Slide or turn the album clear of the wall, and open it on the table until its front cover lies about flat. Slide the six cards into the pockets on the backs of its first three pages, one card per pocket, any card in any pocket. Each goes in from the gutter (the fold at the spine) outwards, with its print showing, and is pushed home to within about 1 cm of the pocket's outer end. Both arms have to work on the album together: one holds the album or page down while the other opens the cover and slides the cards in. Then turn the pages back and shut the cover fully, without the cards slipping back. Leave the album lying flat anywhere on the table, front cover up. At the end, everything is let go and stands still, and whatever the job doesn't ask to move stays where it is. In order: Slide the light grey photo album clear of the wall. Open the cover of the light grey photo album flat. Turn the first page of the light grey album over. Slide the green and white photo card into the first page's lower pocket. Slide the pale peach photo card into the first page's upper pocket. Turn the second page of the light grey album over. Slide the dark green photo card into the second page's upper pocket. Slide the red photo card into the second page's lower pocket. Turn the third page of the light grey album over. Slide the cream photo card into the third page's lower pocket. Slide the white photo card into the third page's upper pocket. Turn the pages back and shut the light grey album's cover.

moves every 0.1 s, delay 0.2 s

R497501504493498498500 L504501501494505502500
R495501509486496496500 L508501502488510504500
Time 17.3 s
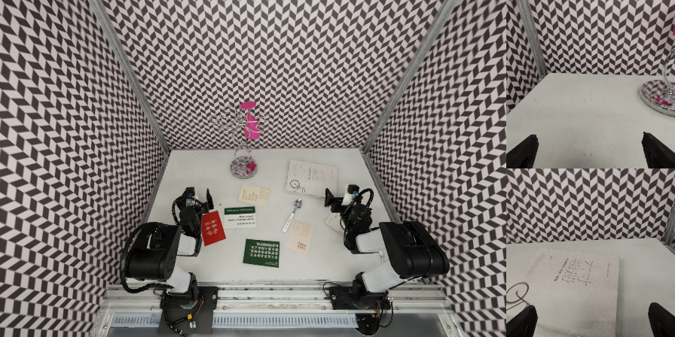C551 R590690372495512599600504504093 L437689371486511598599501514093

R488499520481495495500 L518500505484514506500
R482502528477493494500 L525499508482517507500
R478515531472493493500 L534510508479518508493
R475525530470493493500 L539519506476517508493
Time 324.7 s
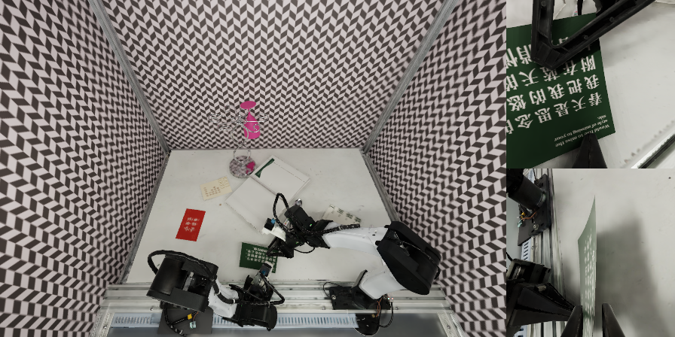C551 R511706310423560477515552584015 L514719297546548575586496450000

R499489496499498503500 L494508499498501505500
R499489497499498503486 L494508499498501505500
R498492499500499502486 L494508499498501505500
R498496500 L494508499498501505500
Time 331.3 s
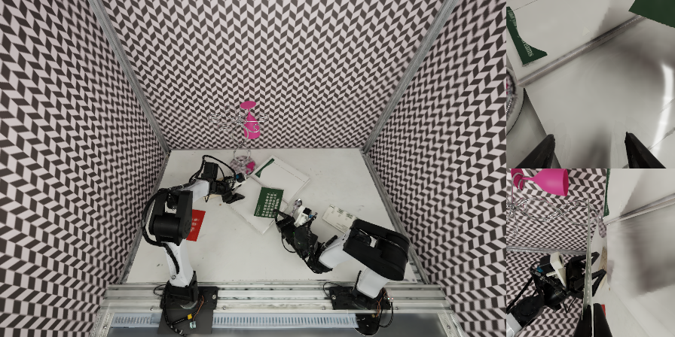C551 R519692349453511588518598497001 L485709381572564526527509404063

R503501515495524511500 L503512494497506494500
R502503513496520509500 L503508496497504493500
R504505511496521508500 L503510498498503493500
R506506509495521507500 L502510498498502493500
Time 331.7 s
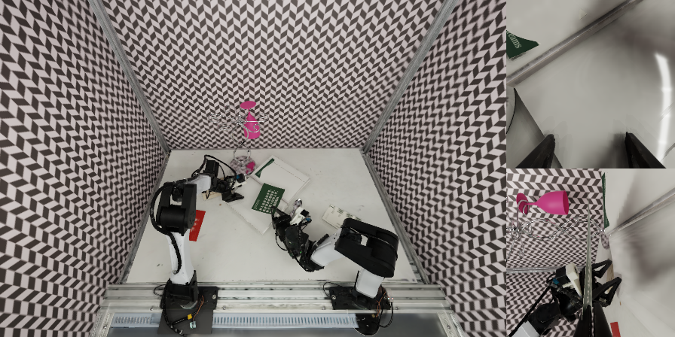C551 R517692352466510593508599492001 L485714383573565520519508402063

R503507508495521507500 L502512499498502494500
R505504506497517506500 L502513498498501494500
R507506505497517504500 L501513498498501495500
R507507504497517504500 L500513498497501496500
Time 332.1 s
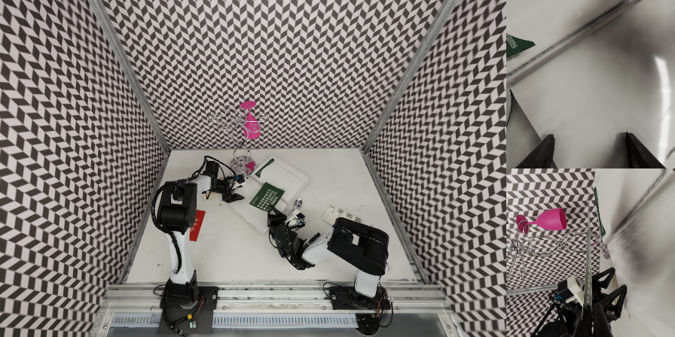C551 R515693354478512597498599488001 L485714383575563519518508402063

R502506504497517505500 L500514497497500497500
R501506503497517505500 L499514497497500497500
R504506502497515503500 L499514497497500498500
R508505501498512501500 L499514497496500499500
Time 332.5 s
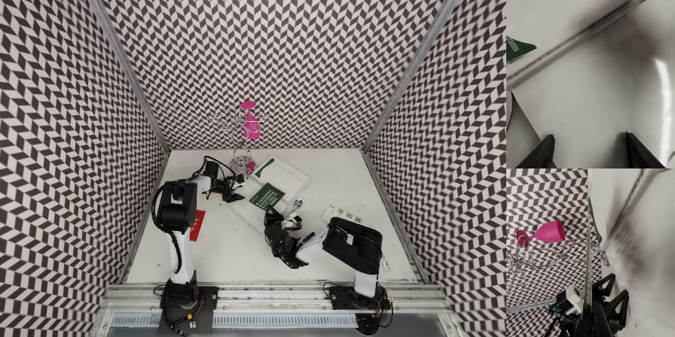C551 R514695355488514598491598485001 L486714384577561519518509402063

R510503500499509499500 L499513496496500500500
R509501500500508498500 L498512497497499502500
R508499500501507498500 L497512497497499504500
R507498501501506499500 L497512497497499504500
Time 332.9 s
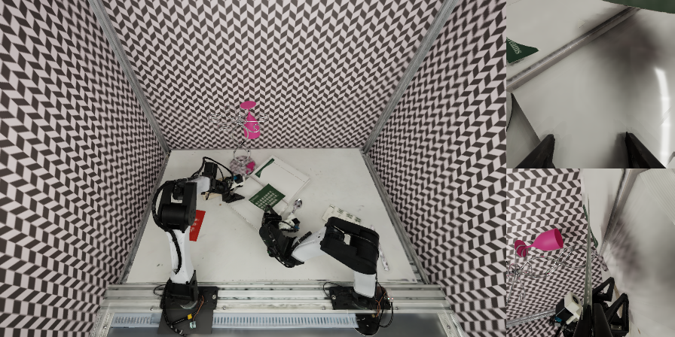C551 R514697355493517598487598482001 L486714384580557518517507402063

R505497501501505499500 L497512497497499504500
R503498501501504499500 L497512497497499504500
R502499500 L497512497497499504500
L497512497497499504500
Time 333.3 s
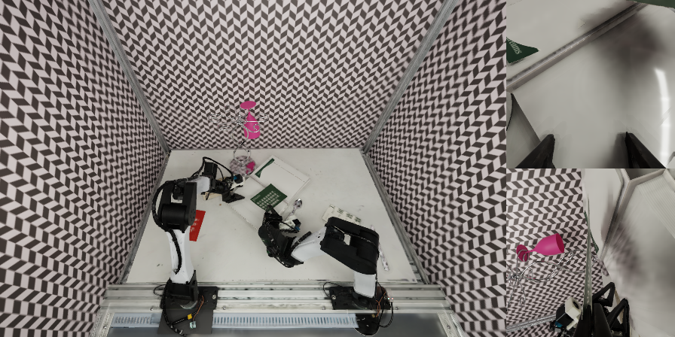C551 R515696355498516599488598483001 L486714384580557518517507402063

L497512497497499504500
L497512497497499504500
L497512497497499504500
L497512497497499504500
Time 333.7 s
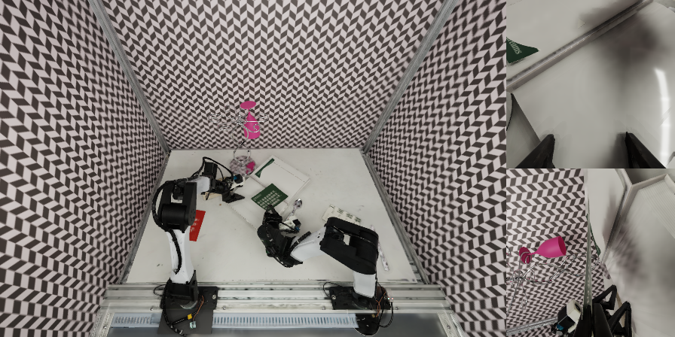C551 R516696355500516599488598484001 L486714384580557518517507402063

R502506500500497500500 L497514497497499504500
R504511499501495500500 L497516497497499504500
R504515499501495500500 L497516497497499504500
R501515499501496500500 L497516497497499504500
R498506501502496501500 L497515498497499505500
R498503501502497502500 L497516497497499505500
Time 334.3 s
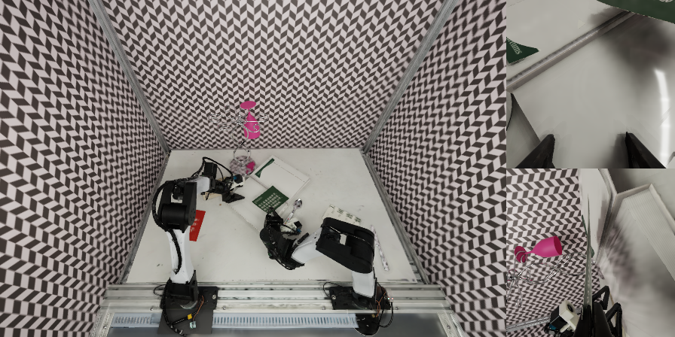C551 R517701354498516599490598484001 L486714384581556518517507402063

R499503501502497501500 L497516497497499505500
R499506501 L497516497497499505500
R500505501 L497516497497499505500
R500505501501498500500 L497516497497499505500
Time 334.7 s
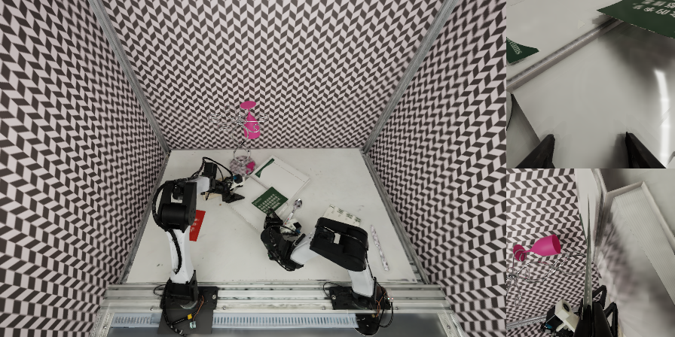C551 R517703354497514599490598485001 L486714384581556518517507402063

R501508501501498499500 L497516497497499505500
R501509501 L497516497497499505500
R501508500500498498500 L497516497497499505500
R501507500500498497500 L497516497497499505500
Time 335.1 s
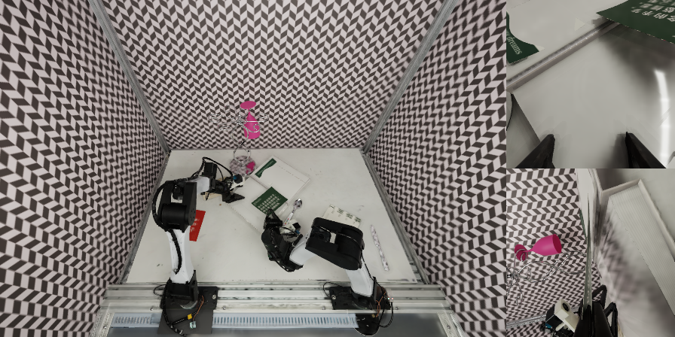C551 R516703355497512599488598487001 L486714384581556518517507402063

R502507500499498497500 L497516497497499505500
R502507500499498497500 L497516497497499505500
R502507500499498497500 L497516497497499505500
R502507500499498497500 L497516497497499505500
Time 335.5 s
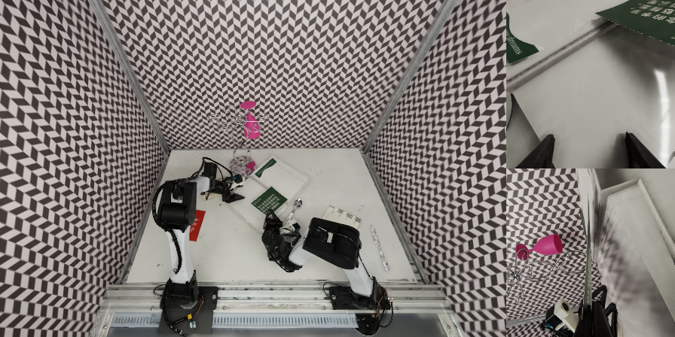C551 R516704355497511599488599488001 L486714384581556518517507402063

R502506500499498498500 L497516497497499505500
R501506500498498498500 L497516497497499505500
R501506500 L497516497497499505500
R501505500 L497516497497499505500
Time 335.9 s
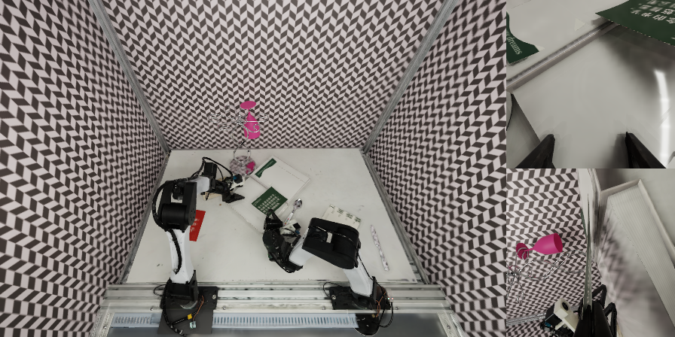C551 R517704355496511599489599489001 L486714384581556518517507402063

R502505500 L497516497497499505500
R501505500 L497516497497499505500
R501504500 L497516497497499505500
R501504500 L497516497497499505500
R501504500 L497516497497499505500
R501503500 L497516497497499505500
R501503500 L497516497497499505500
R501503500 L497516497497499505500
R501503500 L497516497497499505500
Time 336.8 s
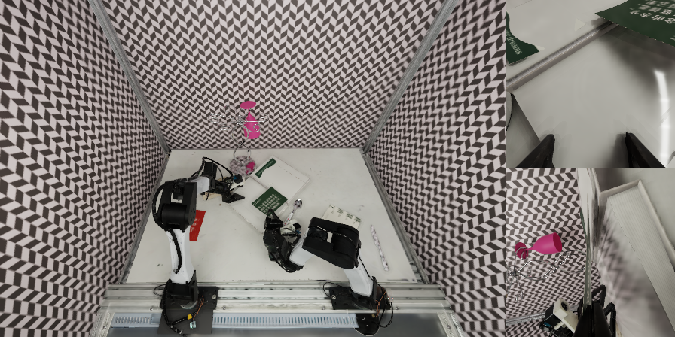C551 R517704355495511599489599488001 L486714384581556518517507402063

R501503500 L497515497497499505500
R500503499 L497516497497499505500
R500503499 L497516497497499505500
R500502500 L497516497497499505500
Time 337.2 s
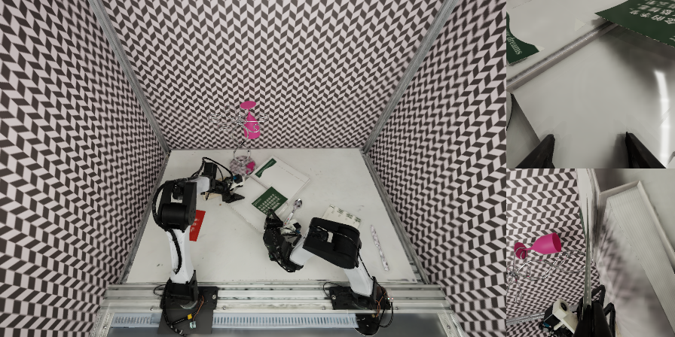C551 R517704355495512599489599488001 L486714384581556518517507402063

R501502500 L497515497497499505500
R500502500 L497516497497499506500
R500502499 L497516497497499506500
R500502500 L497516497497499505500
R500502500 L497516497497499506500
L497516497497499506500
L497516497497499505500
L497516497497499505500
L497516497497499506500
R501503502 L497515497497499506500
R502504505500501499500 L497515497497499505500
R504504507 L497516497497499506500
R506504509501501499500 L497516497497499506500
R505505507 L497516497497499506500
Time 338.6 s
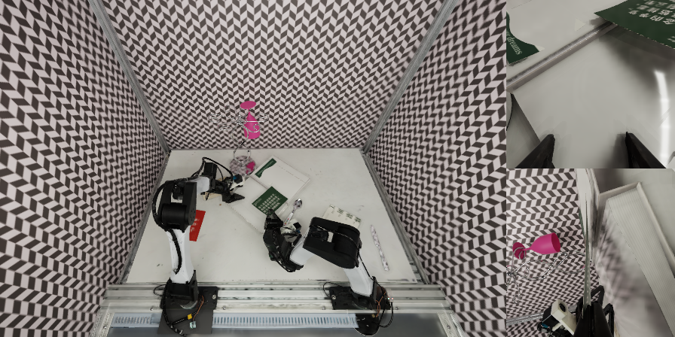C551 R517705355495512599490599488001 L486714384581556518517507402063

R505505506502501498500 L497516497497499506500
R505506505502500497500 L497516497497499506500
R504506504502500497500 L497516497497499505500
R503505503 L497516497497499505500
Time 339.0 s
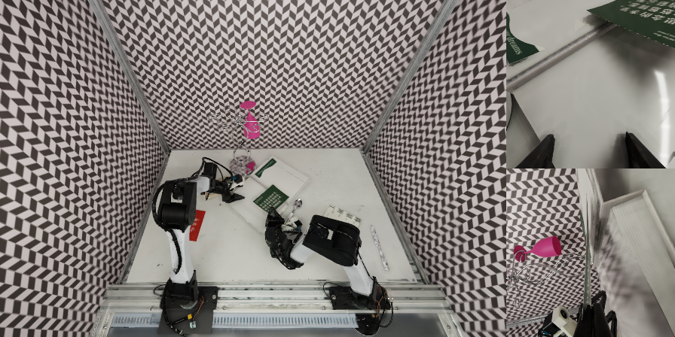C551 R519705358496511599490599488001 L486714384581556518517507402063

R502504501 L497516497497499506500
R501504500 L497516497497499506500
R501504500 L497515497497499506500
R501503500 L497516497497499506500
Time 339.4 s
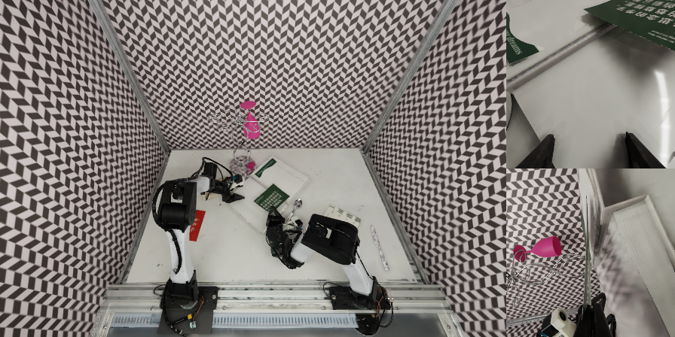C551 R519705359496510599491599489001 L486714384581556518517507402063

R501503500 L497516497497499506500
R501503500 L497516497497499506500
R501502500 L497516497497499506500
R501502500 L497516497497499506500
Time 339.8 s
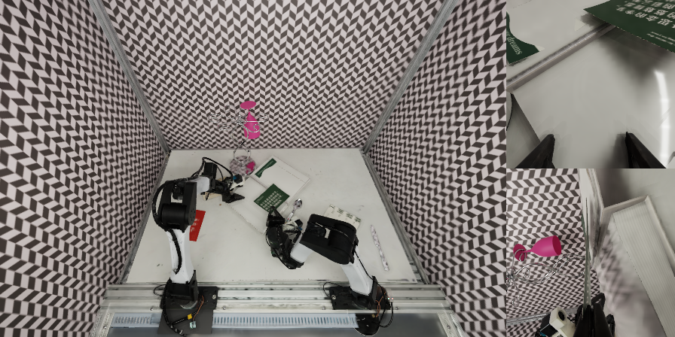C551 R519705359496510599492599490001 L486714384581556518517507402063

R501502500 L497516497497499506500
R501502500 L497515497497499506500
R501502500 L497516497497499506500
L497516497497499506500
R501501500 L497515497497499506500
L497515497497499506500
L497516497497499506500
R503501500 L497516497497499506500
R505501500 L497516497497499506500
R507500502501501500500 L497516497497499506500
R508499503 L497516497497499506500
R509499505501501499500 L497516497497499506500
R508498506502501499500 L497516497497499506500
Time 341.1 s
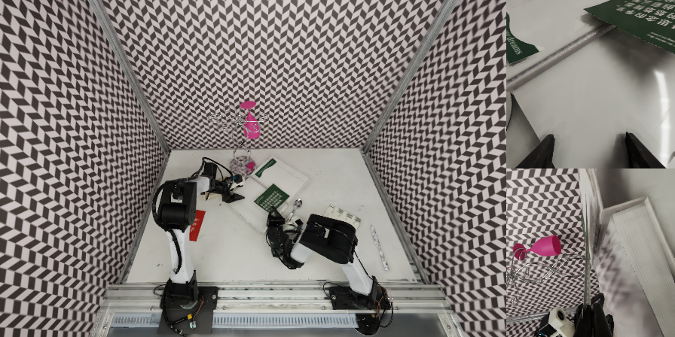C551 R520706359495510599493599490001 L486714384581556518517507402063

R508497506 L497516497497499506500
R507496506 L497516497497499506500
R506495505 L497516497497499506500
R505495505 L497516497497499506500
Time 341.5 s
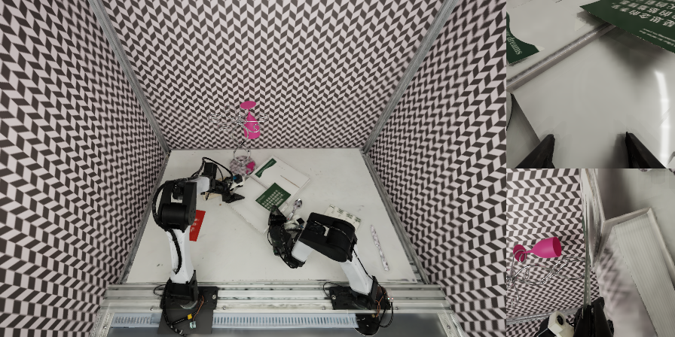C551 R521706361495509599494599491001 L486714384581556518517507402063

R504495503 L497516497497499506500
R503495502 L497516497497499506500
R503495502 L497516497497499506500
R503495501 L497516497497499506500
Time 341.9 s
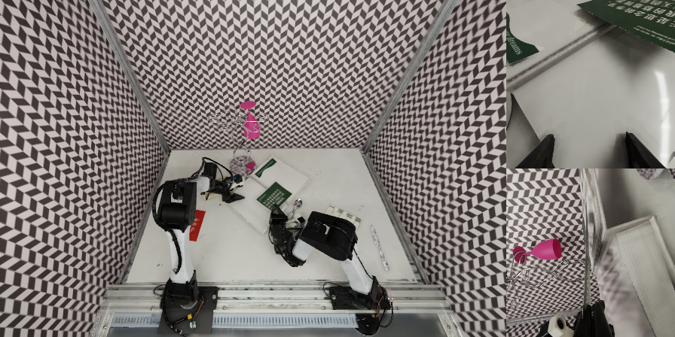C551 R522706362495509599494599491001 L486714384581556518517507402063

R503495501 L497516497497499506500
R502495501 L497516497497499506500
R502495501 L497516497497499506500
R501495501 L497515497497499506500
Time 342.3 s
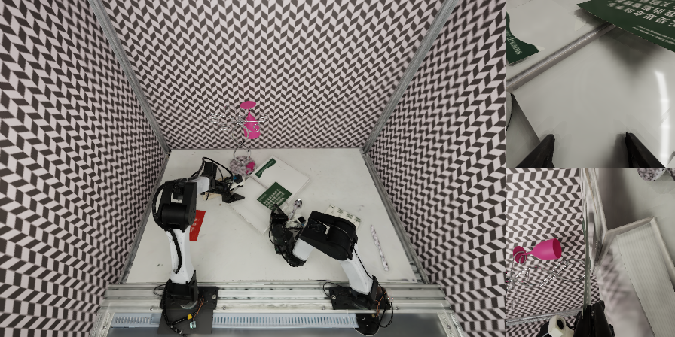C551 R523706362495509599494599491001 L486714384581556518517507402063

R501495500 L497516497497499506500
R501495500 L497515497497499506500
R501495500 L497516497497499506500
R501495500 L497516497497499506500
R500495500 L497516497497499506500
R500496500 L497516497497499506500
R500496500 L497516497497498506500
R500496500 L497516497497499506500
R500496500 L497516497497499506500
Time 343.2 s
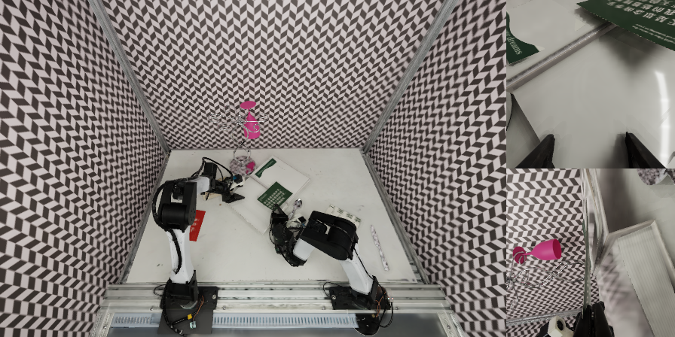C551 R523706362495509599494599491001 L486714384581556518517507402063

R500496500 L497516497497499506500
R500496500 L497516497497499506500
R500497500 L497516497497499506500
R500497500 L497516497497499506500
R500497500 L497516497497499506500
R500498500 L497516497497499506500
R500498500 L497516497497499506500
R500498500 L497516497497499506500
R500498500 L497516497497499506500
R500498501 L497516497497499506500
L497516497497499506500
L497516497497498506500
L497515497497498506500
L497516497497499506500
L497516497497499506500
R500498500501501500540 L497516497497499506500
R500498500501501500540 L497516497497499506500
R497497500501499501530 L497516497497499506500
R493497501501497503506 L497516497497499506500
R492497501501496504500 L497516497497499506500
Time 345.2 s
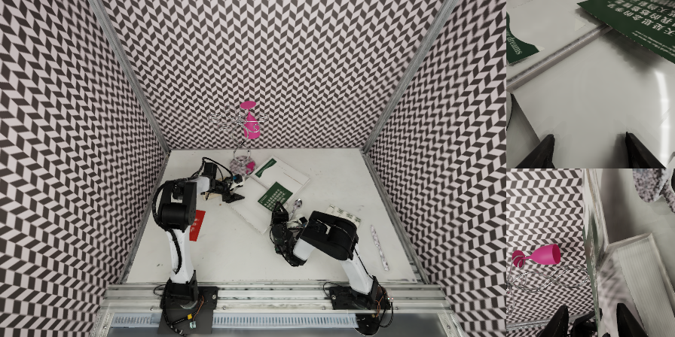C551 R525706362500509600498600491041 L486714384581556518517507402063

R492497501501496504500 L497516497497499506500
R492497500501496504500 L497516497497499506500
R494498500501497503500 L497516497497499506500
R496498489499498503500 L497516497497499506500
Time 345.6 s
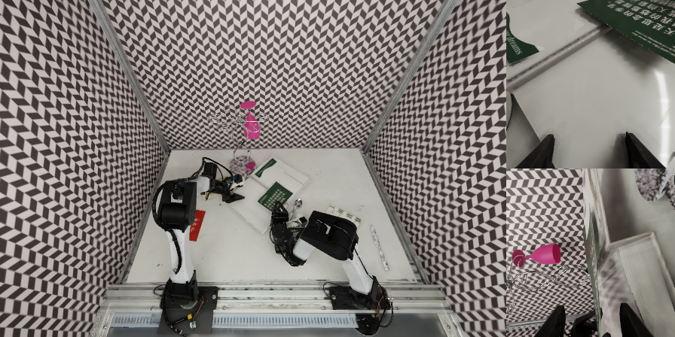C551 R525706362499509600498600491045 L486714384581556518517507402063

R499499478496499502500 L497516497497499506500
R501501469494500501500 L497515497497499506500
R505502468494501499500 L497515497497499506500
R509506476494503498500 L497516497497499506500
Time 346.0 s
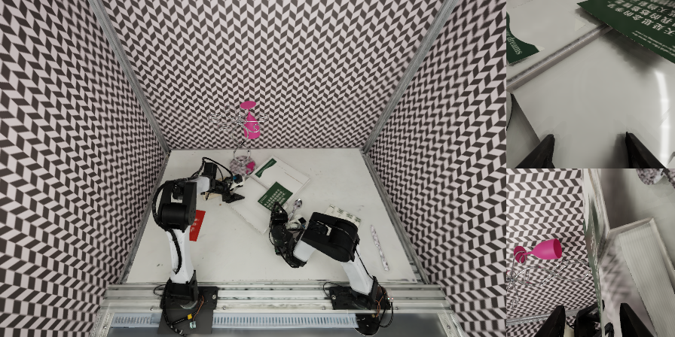C551 R522705359495510599494599490045 L486714384581556518517507402063

R508508482495504497500 L497516497497499506500
R505505486497505496500 L497516497497499506500
R503502487498504497500 L497516497497499506500
R502499489499504497500 L497516497497499506500
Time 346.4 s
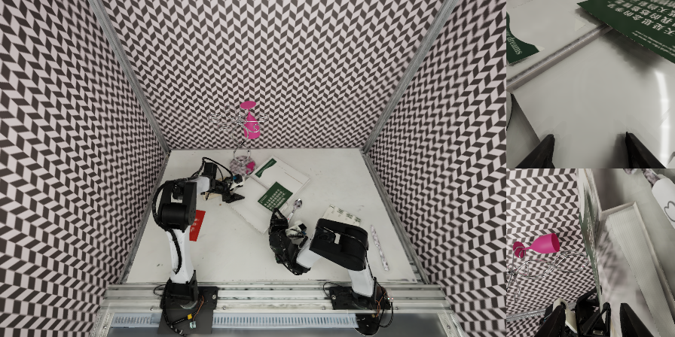C551 R521704352493514599493599486045 L486714384581556518517507402063

R502497492500504498500 L497516497497499506500
R501496493500504498500 L497516497497499506500
R501496493500504498500 L497516497497499506500
R500495492500504498500 L497516497497499506500
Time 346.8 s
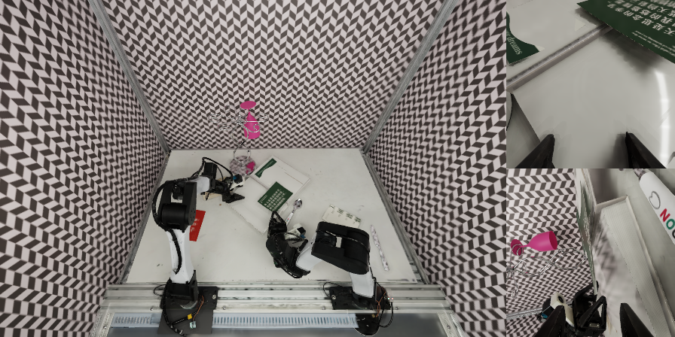C551 R520705349493515599494599485045 L486714384581556518517507402063

R502496494500504498500 L497516497497499506500
R504497496500504498500 L497516497497499506500
R507499499500504498500 L497516497497499506500
R507499499501504498500 L497516497497499506500
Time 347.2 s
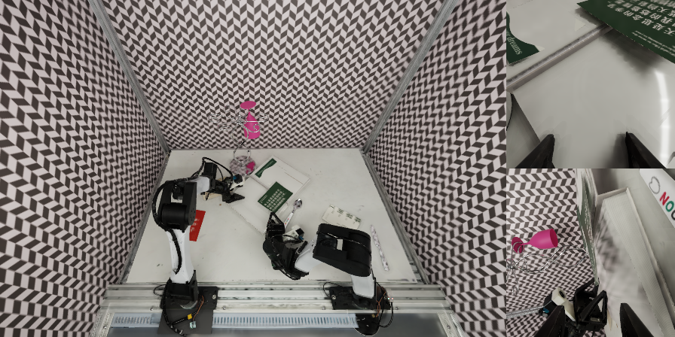C551 R518704347494515599494599484045 L486714384581556518517507402063

R506498499501503498500 L497516497497499506500
R506498499501503498500 L497516497497499506500
R505498499 L497516497497499506500
R504499499 L497516497497499506500
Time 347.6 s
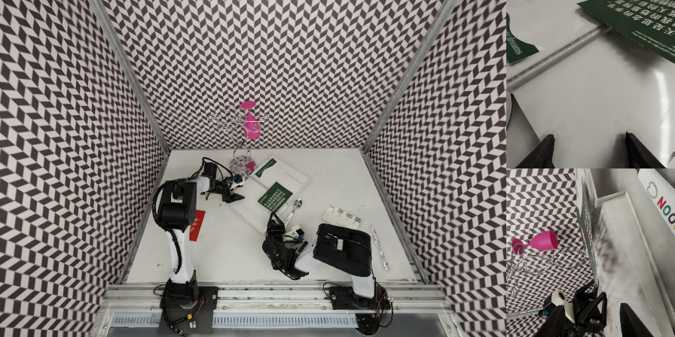C551 R518704347495515599494599485045 L486714384581556518517507402063

R502500499 L497516497497499506500
R501501499 L497516497497499506500
R501502499 L497516497497499506500
L497516497497499506500
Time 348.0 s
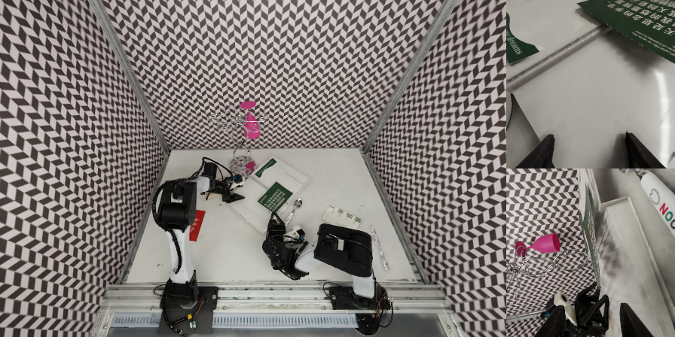C551 R519703347497514599494599485045 L486714384581556518517507402063

L497515497497499506500
L497516497497499506500
R498495498498498492500 L497516497497499506500
R495489496497495485500 L497516497497499506500
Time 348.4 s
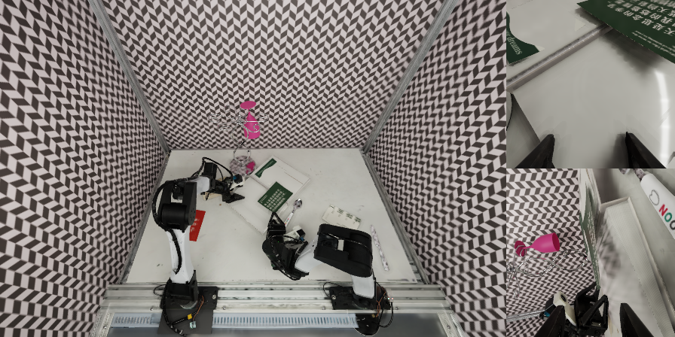C551 R519703347497514599495599485045 L486714384581556518517507402063

R490485495496493479500 L497516497497499506500
R486486495495492476500 L497516497497499506500
R483491496494491474494 L497515497497499506500
R483496496493490472494 L497516497497499506500
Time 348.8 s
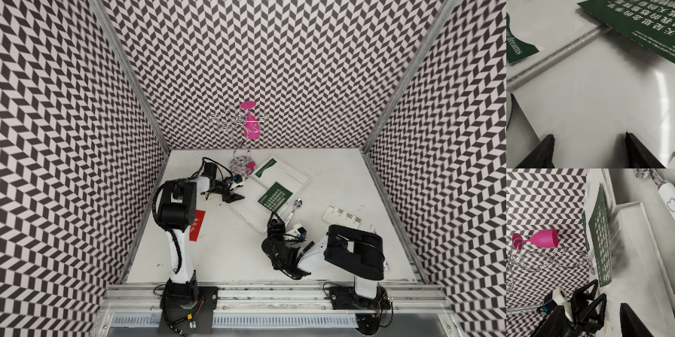C551 R519699345496516599507598484045 L486714384581556518517507402063

R482499497493490471490 L497516497497499506500
R481500497493490471493 L497516497497499506500
R480501497493490471490 L497516497497499506500
R481501498493490472493 L497516497497499506500
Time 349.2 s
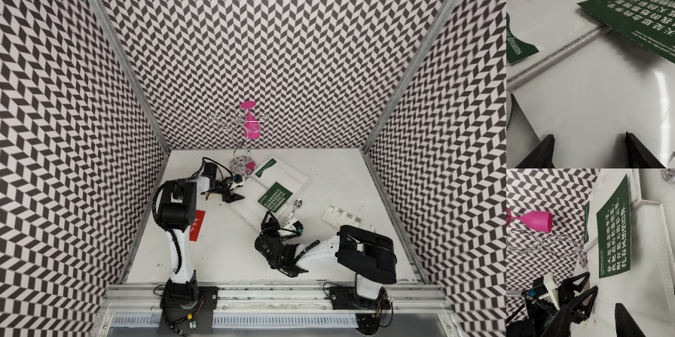C551 R514695344494522597533593481035 L486714384581556518517507402063

R481503498493490472490 L497516497497499506500
R481505499493490472493 L497515497497499506500
R481508499493490472490 L497516497497499506500
R481513499493490471493 L497516497497499506500
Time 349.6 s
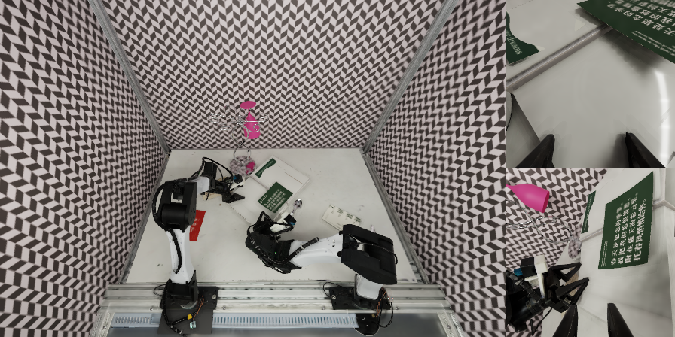C551 R509693344493529596556580480022 L486714384581556518517507402063

R483518499492490469492 L497516497497499506500
R483519499492490469495 L497515497497499506500
R484519499492490470489 L497516497497499506500
R485519499492490471492 L497516497497499506500
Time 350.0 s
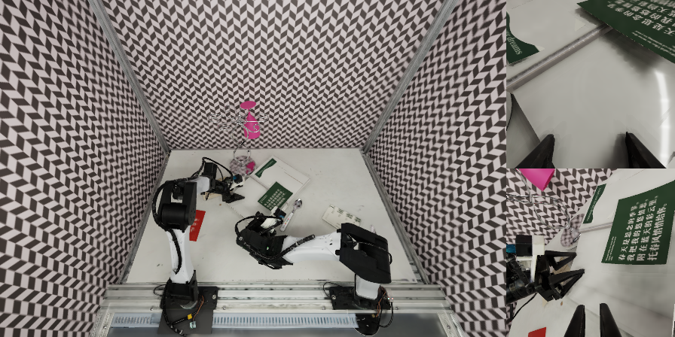C551 R504692345493535593576563482010 L486714384581556518517507402063

R487520499492490471500 L497516497497499506500
R488520499493490471500 L497515497497499506500
R490519499493491471500 L497516497497499506500
R491519499493491471500 L497516497497499506500
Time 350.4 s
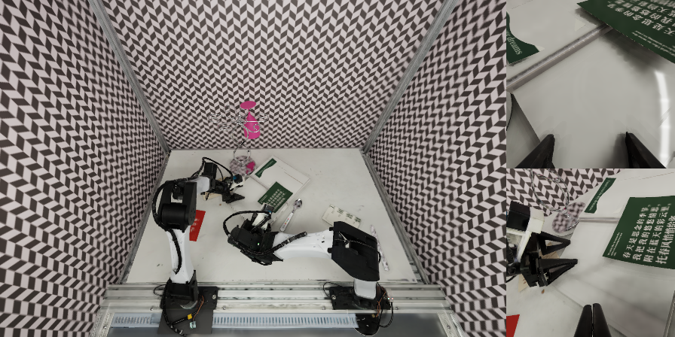C551 R500694345495541591591540487000 L486714384581556518517507402063

R493519499493491471500 L497516497497499506500
R496519499493491471500 L497516497497499506500
R502523503492493479500 L497515497497499506500
R507527507492496486500 L497516497497499506500
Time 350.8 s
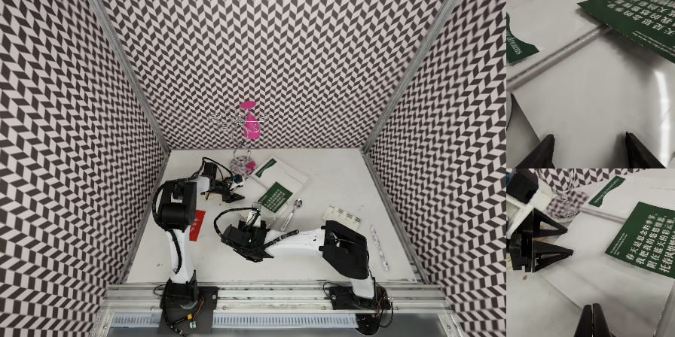C551 R497696345500546589599514493000 L486714384581556518517507402063

R511529512492498493500 L497516497497499506500
R514532515492499496500 L497516497497499506500
R510528512494500498500 L497516497497499506500
R506522511495499500500 L497515497497499506500
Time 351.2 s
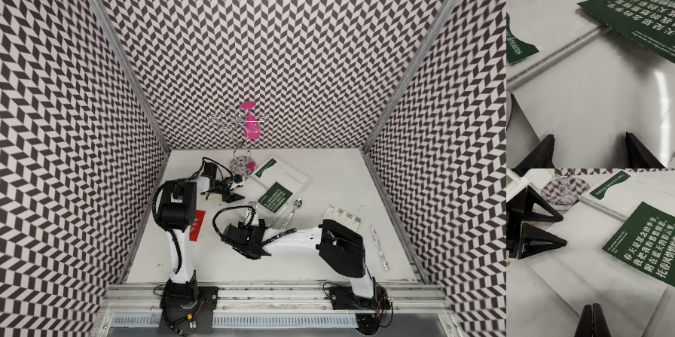C551 R499700347502551586600500498000 L486714384581556518517507402063

R502517511496499502500 L497516497497499506500
R504518511495499502500 L497516497497499506500
R503514511496500502500 L497516497497499506500
R502511510496500503500 L497516497497499506500
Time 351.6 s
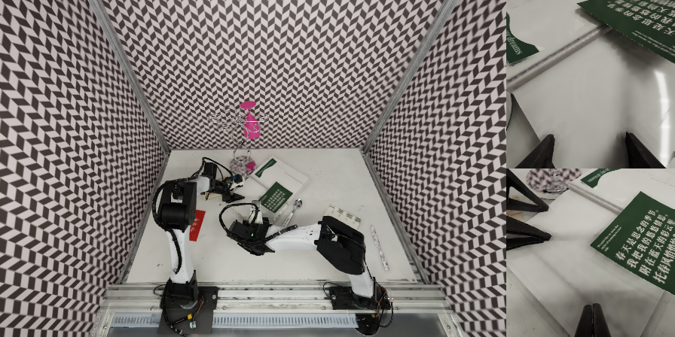C551 R503705349503555584600496499000 L486714384581556518517507402063

R501510508497500503500 L497516497497499506500
R502511508496500503500 L497516497497499506500
R503510509496501503500 L497516497497499506500
R503509510496501503500 L497516497497499506500
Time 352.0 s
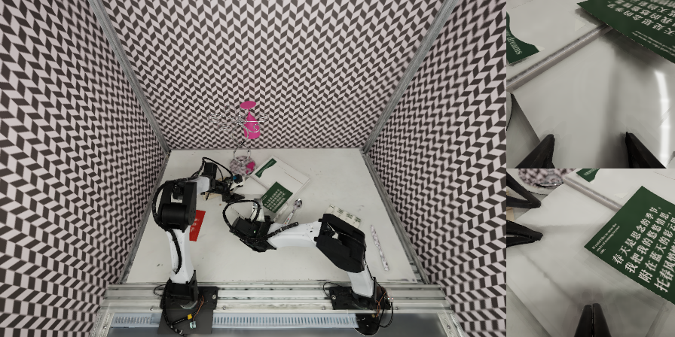C551 R505708352503557582600496499000 L486714384581556518517507402063

R502508508497501503500 L497516497497499506500
R500507505498500503500 L497516497497499506500
R499506503498500503500 L497515497497499506500
R498505502499500503500 L497516497497499506500
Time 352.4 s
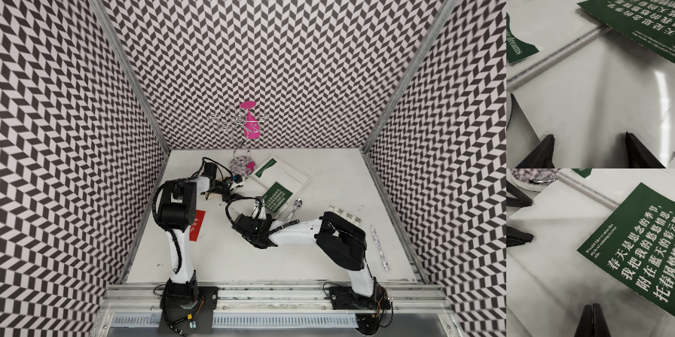C551 R506709354504559581600496498000 L486714384581556518517507402063

R497504503499501503500 L497516497497499506500
R498504503499501503500 L497516497497499506500
R498503503499501503500 L497516497497499506500
R499503503 L497516497497499506500
